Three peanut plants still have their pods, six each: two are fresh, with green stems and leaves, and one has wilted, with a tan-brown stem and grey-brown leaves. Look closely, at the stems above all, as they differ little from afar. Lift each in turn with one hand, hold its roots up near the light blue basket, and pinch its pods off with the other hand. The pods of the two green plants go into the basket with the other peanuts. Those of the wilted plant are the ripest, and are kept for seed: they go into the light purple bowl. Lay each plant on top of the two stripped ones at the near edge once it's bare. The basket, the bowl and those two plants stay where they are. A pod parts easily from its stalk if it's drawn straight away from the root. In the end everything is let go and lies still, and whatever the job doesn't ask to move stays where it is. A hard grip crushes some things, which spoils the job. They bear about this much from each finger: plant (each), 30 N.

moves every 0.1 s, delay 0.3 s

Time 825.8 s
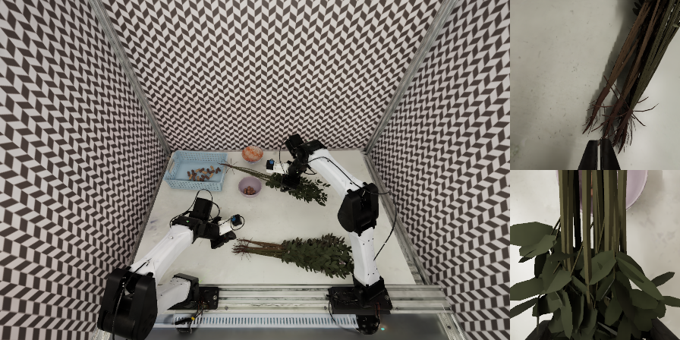C551 R529687385465593507521500598071 L479701333560578515525498403003

L503497498501503498500
L502498499
hold
hold
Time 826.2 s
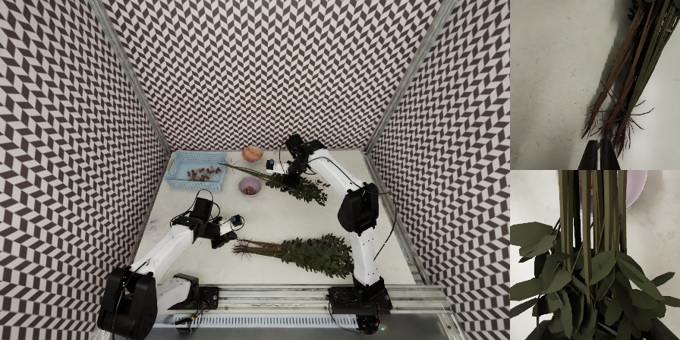C551 R529687385465593507521500598071 L481701333563577514523499403003

hold
hold
L509502502499502503500
L518504503499505505500
